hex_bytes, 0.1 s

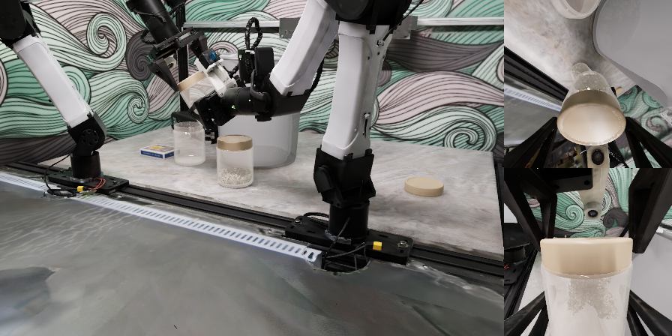R -100 139 952, -64 13 75, 67 -38 64, 85. L -135 81 953, 51 86 -3, 75 -42 51, 87. Camera 324, 0 30 96, 100 0 0

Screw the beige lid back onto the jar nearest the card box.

7FB8018018008008008938047FD7FC7F68059A77EB
